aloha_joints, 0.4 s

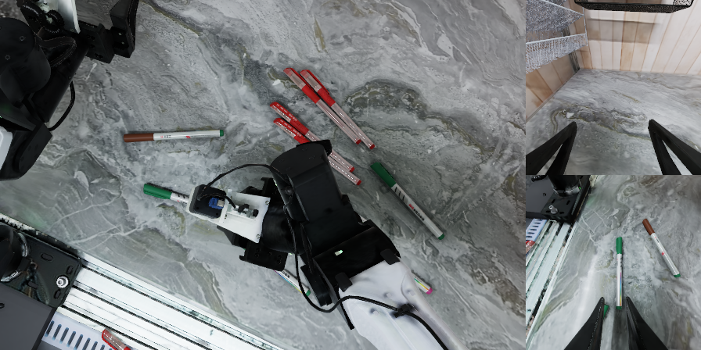R joints 52 101 48 -5 -32 -38, 169 48 47, -13 68 -72, 99 15 -4, 27. L joints 1 91 13 65 -4 -3, 368 320 109, 97 8 -24, 9 -100 4, 93. Camera 145 -10 746, 13 6 -99, 41 -91 0
[0.015, 1.588, 0.223, 1.131, -0.066, -0.057, 1.00, 0.903, 1.758, 0.841, -0.090, -0.551, -0.658, 0.29]

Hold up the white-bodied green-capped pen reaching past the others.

[0.015, 1.588, 0.223, 1.131, -0.066, -0.057, 1.00, 0.938, 1.861, 0.872, 0.023, -0.503, -0.612, 0.28]
